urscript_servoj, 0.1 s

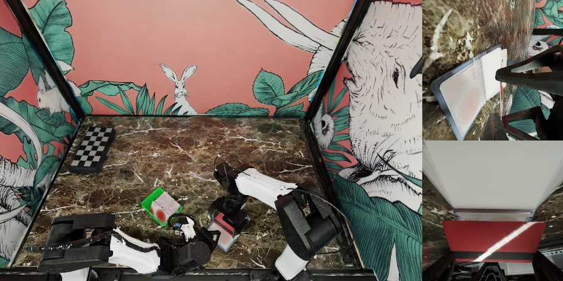R joints 33 93 55 -59 -21 69, 164 -125 59, -31 23 -92, -62 -79 1, 85. L joints -83 107 40 31 -35 -111, 137 -102 58, 63 -61 -49, 35 -34 87, 0. Camera -128 -75 881, 63 -1 -77, 0 -100 1
servoj([0.5738, 1.6291, 0.9598, -1.0375, -0.3738, 1.2047]) # right
rq_move(23) # right
servoj([-1.4411, 1.8625, 0.6958, 0.5424, -0.6027, -1.9413]) # left
rq_move(255) # left

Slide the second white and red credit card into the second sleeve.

servoj([0.6692, 1.5648, 0.9029, -0.9506, -0.2477, 1.3322]) # right
rq_move(35) # right
servoj([-1.4388, 1.9154, 0.6945, 0.5424, -0.5610, -1.9584]) # left
